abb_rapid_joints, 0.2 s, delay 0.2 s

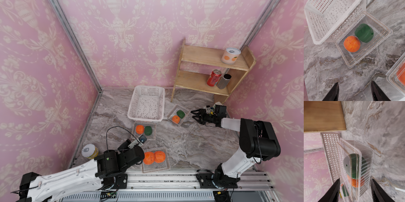R joints -10 103 47 8 -50 50, 402 -249 79, 56 67 -48, -31 -36 -88, 50. L joints -69 46 34 -50 -39 -9, 165 173 147, 73 -12 -68, -55 -69 -47, 51. Camera -53 66 798, 63 0 -77, 0 -100 0
T_ROB_R: MoveAbsJ [-9.8,103.2,46.7,8.4,-50.1,50.4], vmax, fine, tool0;
T_ROB_R: g_MoveTo 50.3;
T_ROB_L: MoveAbsJ [-68.7,46.4,34.4,-49.6,-39.2,-8.8], vmax, fine, tool0;
T_ROB_L: g_MoveTo 51.4;

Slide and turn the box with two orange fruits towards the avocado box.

T_ROB_L: MoveAbsJ [-89.0,57.2,42.3,-63.5,-44.8,-23.8], vmax, fine, tool0;
T_ROB_L: g_MoveTo 49.7;
